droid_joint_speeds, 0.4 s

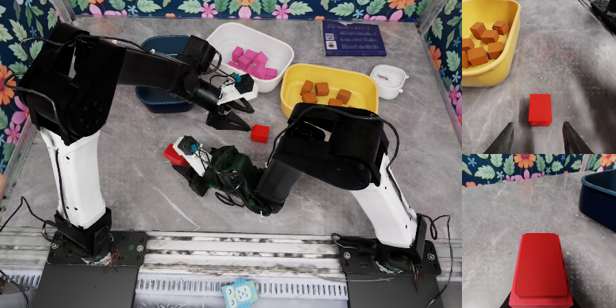R joints 68 129 45 65 6 1, 207 152 18, 45 83 -32, 88 -47 0, 32. L joints -27 114 66 -16 54 59, 305 -5 69, -15 -84 -53, -98 18 0, 52. Camera -133 20 693, 48 2 -88, 3 -100 0

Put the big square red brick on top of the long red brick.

[0.00, 0.00, 0.00, 0.00, 0.00, 0.00, 0.74, -0.09, 0.12, -0.05, 0.28, -0.05, -0.13, 0.46]
